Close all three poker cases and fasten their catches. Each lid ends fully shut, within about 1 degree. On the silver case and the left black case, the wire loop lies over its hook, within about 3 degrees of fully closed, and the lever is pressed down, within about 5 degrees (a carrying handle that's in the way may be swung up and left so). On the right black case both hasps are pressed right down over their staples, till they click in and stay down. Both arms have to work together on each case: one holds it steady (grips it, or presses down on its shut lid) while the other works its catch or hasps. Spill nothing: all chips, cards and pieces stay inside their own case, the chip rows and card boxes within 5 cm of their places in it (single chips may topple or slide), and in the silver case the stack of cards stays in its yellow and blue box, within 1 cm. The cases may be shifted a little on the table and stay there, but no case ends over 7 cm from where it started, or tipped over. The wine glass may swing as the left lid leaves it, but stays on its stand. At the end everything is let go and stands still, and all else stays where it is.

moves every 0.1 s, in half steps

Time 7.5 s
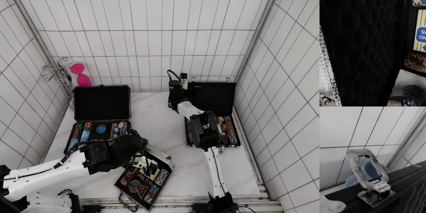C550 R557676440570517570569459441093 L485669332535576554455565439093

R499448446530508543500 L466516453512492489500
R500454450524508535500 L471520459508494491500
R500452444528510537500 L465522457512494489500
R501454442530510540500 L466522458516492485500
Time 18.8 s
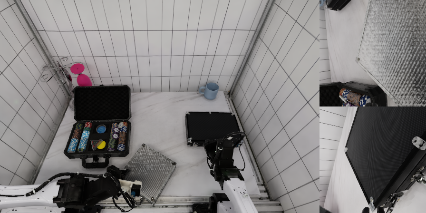C550 R564689355494553585539580453009 L472681314546560565489577437000

R491478494497482477500 L592458535472520473500
R489478496499482476500 L593458543474518472500
R490478500501482474500 L596454547476518468500
R490480503501482474500 L600452549476518465500
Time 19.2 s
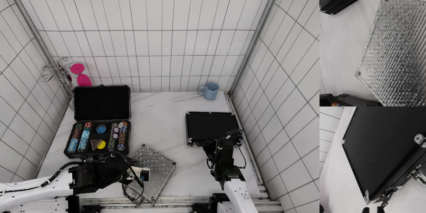C550 R563689353492556583549574454009 L480680323548567557493567426000

R491482504501482474500 L600446555478516464500
R495478506503488480500 L581452534484518469500
R496478505504488479500 L579452535484516469500
R498478507505488476500 L581454541484516469500
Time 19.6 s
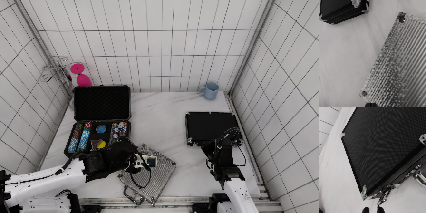C550 R561689352491558581559569458009 L489678332555568548499558419000

R495478506503486475500 L589452561480512467500
R493478508503486475500 L592452565479510466500
R494476509505486474500 L591450564478510464500
R496480508502486473500 L592450561478510464500
